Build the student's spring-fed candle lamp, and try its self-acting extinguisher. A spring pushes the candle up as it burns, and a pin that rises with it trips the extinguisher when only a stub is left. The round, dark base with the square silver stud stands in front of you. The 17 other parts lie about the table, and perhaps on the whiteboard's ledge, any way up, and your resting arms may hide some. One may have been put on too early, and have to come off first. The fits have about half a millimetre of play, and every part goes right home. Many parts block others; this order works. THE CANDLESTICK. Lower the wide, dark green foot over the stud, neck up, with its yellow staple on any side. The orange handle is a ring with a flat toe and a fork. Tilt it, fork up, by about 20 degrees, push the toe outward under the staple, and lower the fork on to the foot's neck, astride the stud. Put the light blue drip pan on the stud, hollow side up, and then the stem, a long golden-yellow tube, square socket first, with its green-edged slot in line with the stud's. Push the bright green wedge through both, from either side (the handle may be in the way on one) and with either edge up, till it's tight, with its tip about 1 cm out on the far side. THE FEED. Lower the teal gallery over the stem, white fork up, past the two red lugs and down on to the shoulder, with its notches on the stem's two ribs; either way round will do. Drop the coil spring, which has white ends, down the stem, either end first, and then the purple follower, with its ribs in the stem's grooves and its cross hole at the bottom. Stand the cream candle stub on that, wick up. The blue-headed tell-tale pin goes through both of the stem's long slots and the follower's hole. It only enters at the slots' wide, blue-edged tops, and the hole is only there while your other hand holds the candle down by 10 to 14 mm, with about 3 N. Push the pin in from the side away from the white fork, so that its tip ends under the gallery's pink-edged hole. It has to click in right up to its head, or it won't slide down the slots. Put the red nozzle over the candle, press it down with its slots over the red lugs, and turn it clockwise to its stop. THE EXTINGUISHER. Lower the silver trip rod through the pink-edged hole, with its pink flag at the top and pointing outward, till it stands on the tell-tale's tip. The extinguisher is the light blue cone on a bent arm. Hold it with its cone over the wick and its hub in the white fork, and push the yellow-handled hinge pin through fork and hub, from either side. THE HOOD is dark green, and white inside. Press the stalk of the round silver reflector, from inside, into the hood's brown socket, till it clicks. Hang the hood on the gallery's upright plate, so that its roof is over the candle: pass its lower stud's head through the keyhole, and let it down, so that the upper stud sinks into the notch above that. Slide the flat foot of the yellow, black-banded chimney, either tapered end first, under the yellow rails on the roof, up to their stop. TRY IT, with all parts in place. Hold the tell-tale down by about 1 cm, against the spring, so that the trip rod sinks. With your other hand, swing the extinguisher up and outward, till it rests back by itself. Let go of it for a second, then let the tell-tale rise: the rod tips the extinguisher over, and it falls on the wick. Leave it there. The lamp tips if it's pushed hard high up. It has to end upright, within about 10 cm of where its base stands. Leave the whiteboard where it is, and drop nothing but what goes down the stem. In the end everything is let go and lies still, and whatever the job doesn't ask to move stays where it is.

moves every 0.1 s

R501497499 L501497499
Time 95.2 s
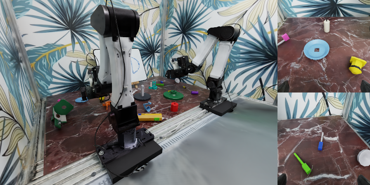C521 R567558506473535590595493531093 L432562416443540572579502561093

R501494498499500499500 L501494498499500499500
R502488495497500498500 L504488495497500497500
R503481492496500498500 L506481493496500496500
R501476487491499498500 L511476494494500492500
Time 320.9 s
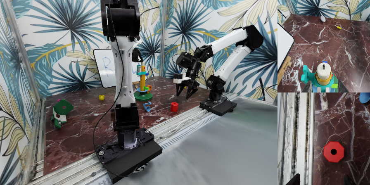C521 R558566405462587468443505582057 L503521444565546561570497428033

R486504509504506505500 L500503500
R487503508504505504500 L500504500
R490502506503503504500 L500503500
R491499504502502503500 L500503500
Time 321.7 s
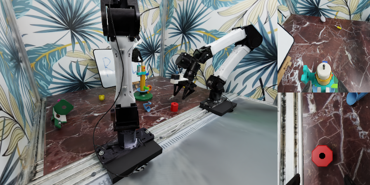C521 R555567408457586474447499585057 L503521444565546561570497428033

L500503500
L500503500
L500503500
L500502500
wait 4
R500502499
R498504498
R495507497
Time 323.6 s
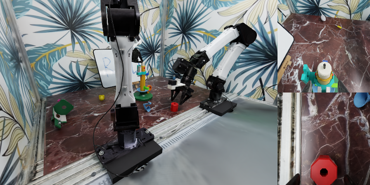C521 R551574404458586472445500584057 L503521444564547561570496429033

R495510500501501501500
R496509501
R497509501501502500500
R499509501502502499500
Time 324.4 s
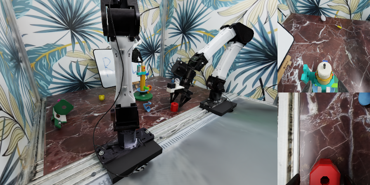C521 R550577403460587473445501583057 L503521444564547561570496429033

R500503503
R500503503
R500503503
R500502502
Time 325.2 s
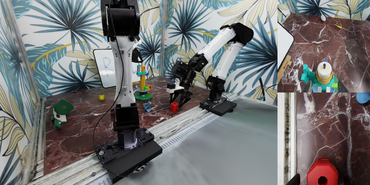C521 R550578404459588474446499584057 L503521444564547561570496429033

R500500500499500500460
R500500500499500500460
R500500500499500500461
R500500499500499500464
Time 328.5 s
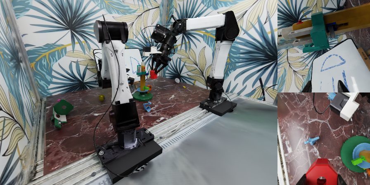C521 R521535418456588482463500593037 L484541446562501579484598512033

R488465526499509496490 L501497501
R491466528499509495490 L501498500
R492467529499510495490
R493467530499510495490
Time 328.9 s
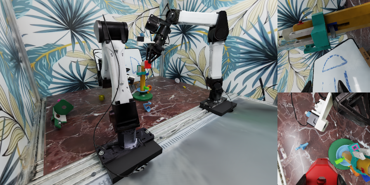C521 R512521429454588487472500596037 L484541446562501578482598513033

R495467532499511496490
R494472535500511498490
R494477538500512500490
R496487535500511500490 L500498500
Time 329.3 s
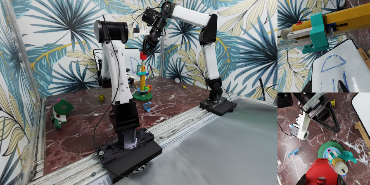C521 R507511441451587492483499599037 L484541446563501578483598512033

R496493533501510501490 L500497500
R501501523500508499490 L500497500
R504505516500506498490 L500497499
R504503509500504498490 L500497500
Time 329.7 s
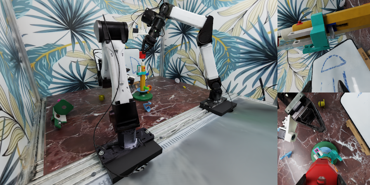C521 R506511448450587495489499599037 L484541446563501578483598512033

R503503505500503498490 L500498500
R503502504
R502501503
R502501503
R502501503
R502501503
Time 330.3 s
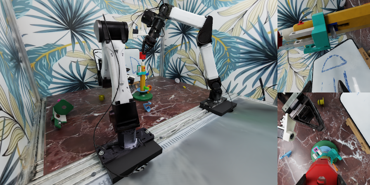C521 R506512448452587496490500600037 L484541446563501578483598512033

R502499503
R501498502
R501498501
R500498500
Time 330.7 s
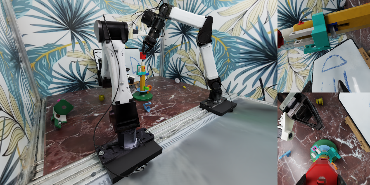C521 R507512449452588497492499600037 L484541446563501578483598512033

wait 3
R500500500
R499502500
R499504500501500501490
R498505501
R498508501
R498505501501500504490
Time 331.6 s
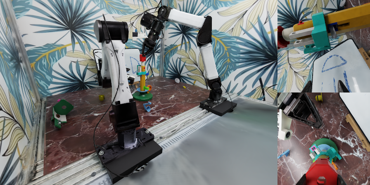C521 R506517449454589496492500600037 L484540446563501578483598512033

R499506500501500504490
R499502500502500505490
R498496501502500506490
R499495500502500506490
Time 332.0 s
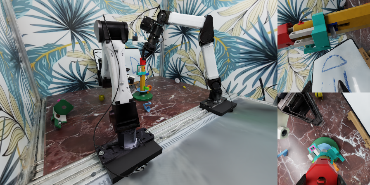C521 R507521449455589496492500600037 L484540446563501578483598512033

R500497500501499505490
R501499500501499504490
R500497500501499504490
R500495499501499504490
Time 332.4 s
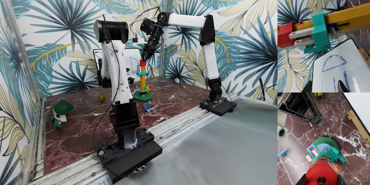C521 R507523449455589496492500600038 L484540446563501578483598512033

R500492499501499504490
R501491499501499504490
R501491498501499504490
R501491498501499504490
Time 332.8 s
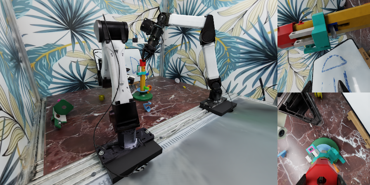C521 R507523449454589497492500600038 L484540446563501578483598512033

R501492499501499503490
R500495499
hold
R499502499
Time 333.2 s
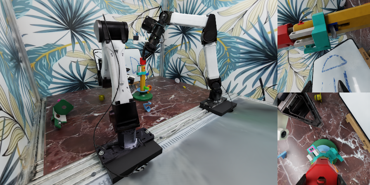C521 R507520449452587497492499600038 L484540446563501578483598513033

R500502499
R500502499
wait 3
R500503499500500500508
R499504499
R499505499
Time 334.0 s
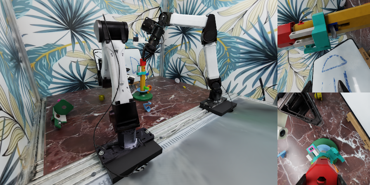C521 R507522449453588497492499600038 L484540446563501578483598513033

R499502500
R499501501500500502500
R499500501
R499501501
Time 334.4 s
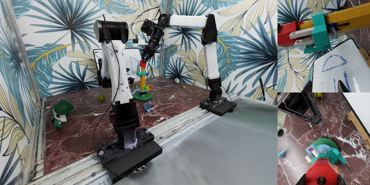C521 R507524449453588497492499600038 L484540446563501578483598513033

R500503500
R501505499
R502505500500500501500
R503508499
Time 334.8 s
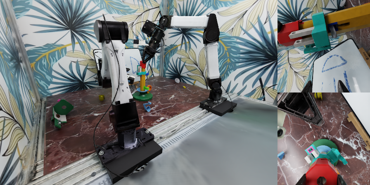C521 R507526449451587497491498600038 L484540446563501578483598513033

R504511499499500497500
R504511499499500496500
R505512500499500496500
R506515499499500495500
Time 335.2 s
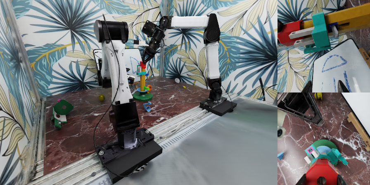C521 R507526449450587497491498600038 L484540446563501578483598513033

R507516499499500495500
R506513499499501495500
R506510499499501495500
R507509499499501495500
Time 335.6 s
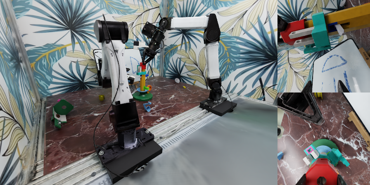C521 R507528449451587497491498600038 L484540446563501578483598513033

R507509500499501495500
R507509500499501495500
R507509499499501495500
R506508499499501496500
R506508499499501496500
R505507500499500496500
R504505500499500497500
R504505500499500497500
R504505500
R504505499
R503504499
R503504499
R503504499
R503504499
R503504499
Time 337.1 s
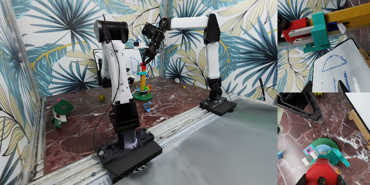C521 R507529449452588497491499600038 L484540446563501578483598513033

R503503499
R503503499
R503503499
R502502500500509499500
R502502500499518499500
R503502500499525499500
